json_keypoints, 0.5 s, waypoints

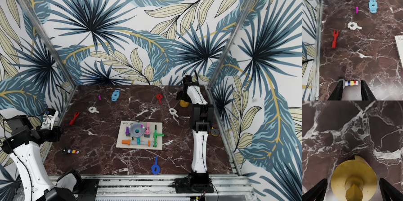R 552 -334 49, 32 -11 -94, -31 -95 0, 85. L 221 384 226, 64 -6 -77, -9 -100 0, 28. Camera -113 -65 890, 62 -1 -79, -1 -100 1
{"right": {"points": [513.7, -320.9, 162.1, 567.7, -283.9, 48.7, 535.5, -383.5, 49.2]}, "left": {"points": [144.3, 391.5, 318.0, 218.7, 360.2, 226.1, 223.2, 407.9, 226.0]}}

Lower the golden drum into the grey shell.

{"right": {"points": [523.5, -323.3, 140.1, 578.7, -290.2, 26.3, 544.2, -388.1, 28.4]}, "left": {"points": [143.8, 392.0, 318.4, 218.5, 360.3, 226.8, 223.1, 408.3, 226.7]}}
